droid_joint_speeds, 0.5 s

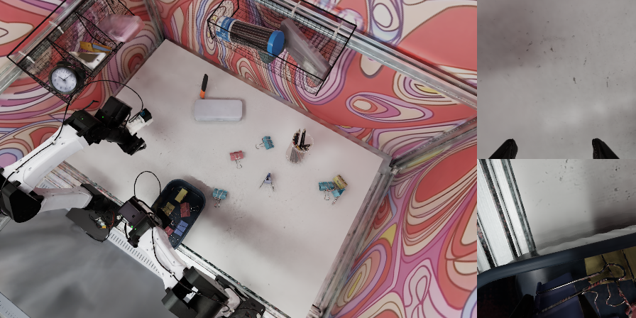R joints 80 105 72 -45 -1 5, 64 71 52, 3 23 -97, 97 -25 -2, 31. L joints -3 75 61 -61 3 12, 265 279 137, 27 -8 -96, -26 -97 1, 56. Camera 156 -215 1037, 26 16 -95, 53 -85 0

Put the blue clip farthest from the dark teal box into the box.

[0.00, 0.02, 0.00, 0.00, 0.00, 0.00, 1.00, 0.00, 0.00, 0.00, 0.00, 0.00, 0.00, 0.40]
